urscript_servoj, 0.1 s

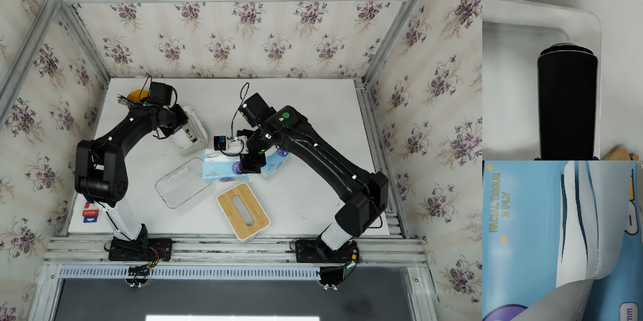R joints 41 93 92 -69 -21 -50, 225 -18 225, 1 48 -87, 99 8 6, 74. L joints -11 105 77 -32 8 -46, 436 193 109, 46 -23 -86, 44 -78 45, 26. Camera -160 -32 965, 46 1 -89, 1 -100 -1
servoj([0.7200, 1.6221, 1.6016, -1.1981, -0.3722, -0.8744]) # right
rq_move(44) # right
servoj([-0.1916, 1.8259, 1.3443, -0.5658, 0.1475, -0.8098]) # left
rq_move(181) # left

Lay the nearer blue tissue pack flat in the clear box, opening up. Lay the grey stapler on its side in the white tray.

servoj([0.8004, 1.9074, 1.8972, -1.2882, -0.5043, -1.1065]) # right
rq_move(161) # right
servoj([-0.2003, 1.8447, 1.3954, -0.5092, 0.1539, -0.8675]) # left
rq_move(255) # left
